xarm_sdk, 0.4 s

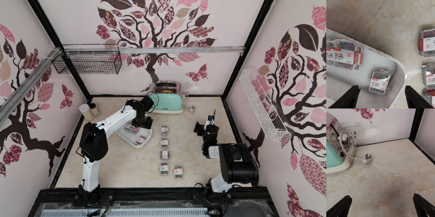R 391 -327 111, 93 -12 -35, -16 -98 -8, 93. L 375 67 124, 20 0 -98, -24 -97 -5, 67. Camera -129 -60 899, 64 0 -77, -1 -100 -1
right.set_servo_cartesian([390.8, -327.5, 111.1, -166.5, -68.7, -22.0])
right.set_gripper_position(850)
left.set_servo_cartesian([375.4, 66.9, 123.9, -177.3, -11.4, -14.4])
left.set_gripper_position(606)

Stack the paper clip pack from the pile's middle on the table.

right.set_servo_cartesian([390.9, -327.5, 111.1, -166.5, -68.7, -22.0])
left.set_servo_cartesian([428.2, 143.6, 111.6, -179.2, -15.2, -24.9])
left.set_gripper_position(574)
